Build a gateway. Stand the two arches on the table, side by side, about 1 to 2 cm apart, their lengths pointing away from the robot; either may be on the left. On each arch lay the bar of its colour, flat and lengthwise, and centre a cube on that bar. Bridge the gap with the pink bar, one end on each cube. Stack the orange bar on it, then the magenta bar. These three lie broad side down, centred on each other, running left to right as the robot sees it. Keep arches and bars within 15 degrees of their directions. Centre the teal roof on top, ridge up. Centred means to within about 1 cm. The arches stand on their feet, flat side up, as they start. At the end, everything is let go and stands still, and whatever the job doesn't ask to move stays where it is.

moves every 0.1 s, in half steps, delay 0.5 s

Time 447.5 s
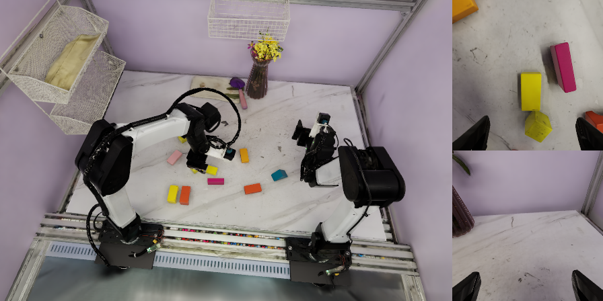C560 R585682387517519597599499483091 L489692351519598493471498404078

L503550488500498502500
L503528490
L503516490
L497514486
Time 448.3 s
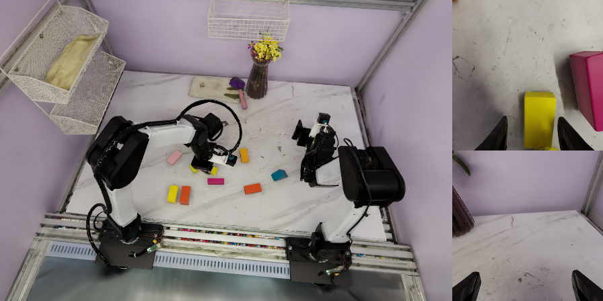C560 R585682387517519597599499483091 L491705352520598494472500404043

L495506492
L498502496
hold
hold
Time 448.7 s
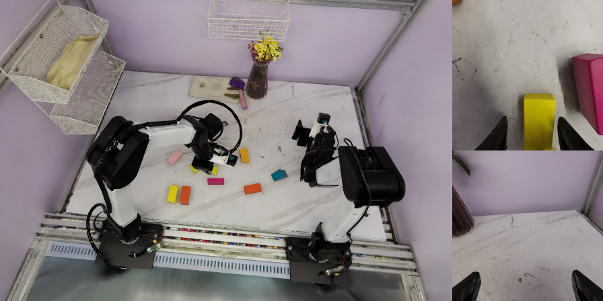C560 R585682387517519597599499483091 L492706352520598494472500404043

hold
hold
R500500500500500500495 L498500502500500502471
R500500500500500500495 L498500502500500502471
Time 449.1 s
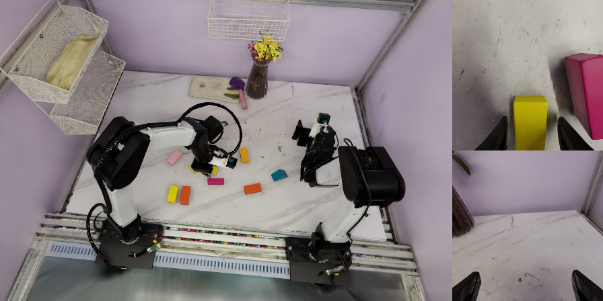C560 R585682387517519597599499483091 L491707350519598493472499404043

L500500500500500500485
L500500500500500500488
L500500500500500500488
L500500500500500500488
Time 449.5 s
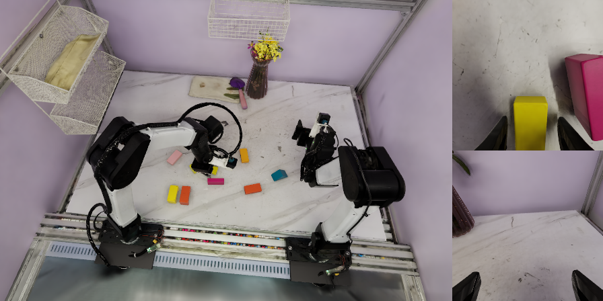C560 R585682387517519597599499483090 L491707350519598493472499404036

R492492485488500499500 L497466494498500502490
R483484472476500501500 L493434489496500504490
R446492427456492503500 L480400480498480502490
R410512391438486505500 L469374477506458497490
R391554363416480505500 L450396465508428495490
R395592348400480501500 L435434455508408497490
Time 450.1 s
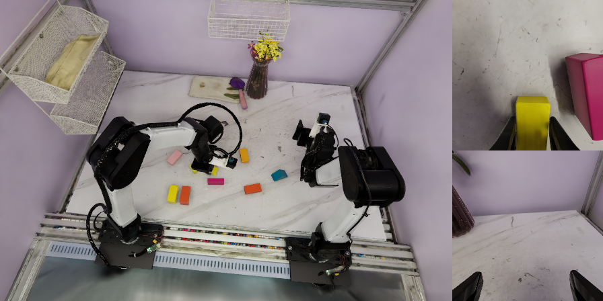C560 R585683387517520597599499483086 L491707350519598493472499404027

R409602347391482498500 L424480446500394502490
R413586350393484493500 L426498450498386502490
R418568352398486491500 L433498461502382500490
R417558350400486489500 L436498465504380498490
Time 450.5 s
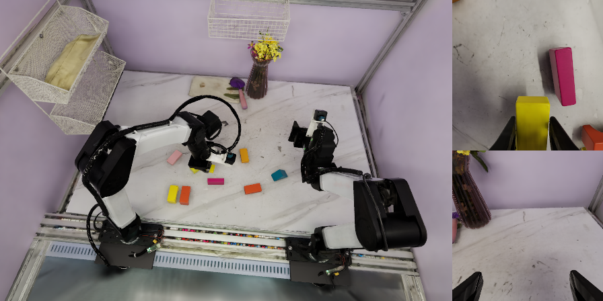C560 R574674378509531595600498491086 L488695348519598496483499402027

R415560348404486484500 L438498466506378497490
R411558347408486484500 L436502465506378497490
R425548365428492486500 L429504459506378499490
R440534388444498488500 L423506456504378500490
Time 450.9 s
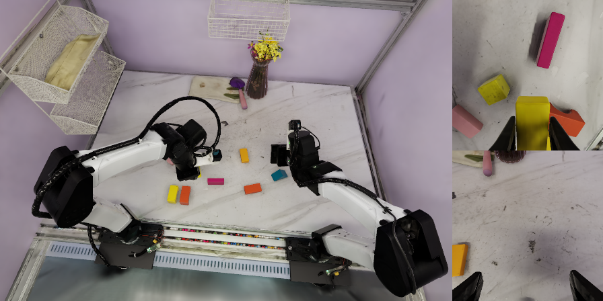C560 R554683358494570571600499509086 L476691338516599505530500405027

R474518428465504492500 L429506459504392498490
R496504460479508494500 L438506464504406498490
R510496479487508495500 L458504480504436498490
R510494485491506495500 L473500493504460500490
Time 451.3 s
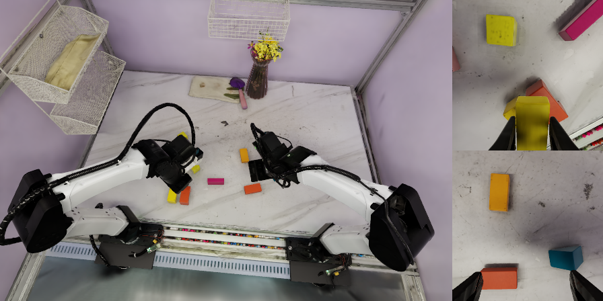C560 R533690337492595531597500525086 L465692329510598515581501441027

R509494487493504495500 L484498502502478502490
R509496487493502495500 L490498503502488502490
R509496489493502495500 L492498503504494502490
R509496491494502497500 L492498505
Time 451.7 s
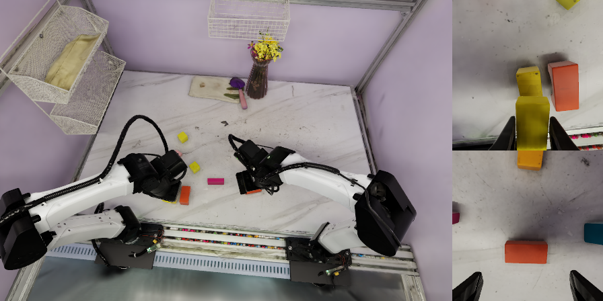C560 R528693330494598520597501525086 L457693323505598518598499479027

R507500493 L494498503
R505502493 L496500502
R502502496 L496500500
hold
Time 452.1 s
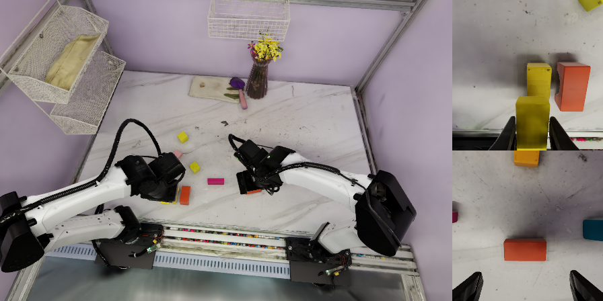C560 R529692330495598519597500524086 L455693322503598519600498490027

hold
hold
hold
hold
